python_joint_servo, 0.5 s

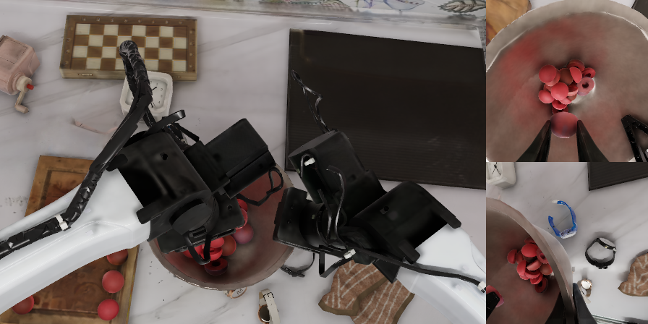R joints 33 72 59 -54 -3 47, 232 -138 159, 30 26 -92, -18 -93 -32, 8. L joints -57 105 98 -70 -3 -74, 227 -22 178, 18 -15 -97, 29 -94 20, 30. Camera -4 -7 863, 42 -9 -90, -4 -100 8
right.servo_j([0.576, 1.251, 1.024, -0.939, -0.049, 0.824])
right.gripper.move(0.008)
left.servo_j([-0.987, 1.836, 1.718, -1.216, -0.051, -1.294])
left.gripper.move(0.030)

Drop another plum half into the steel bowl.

right.gripper.move(0.000)
left.servo_j([-0.987, 1.835, 1.665, -1.164, -0.069, -1.303])
left.gripper.move(0.029)
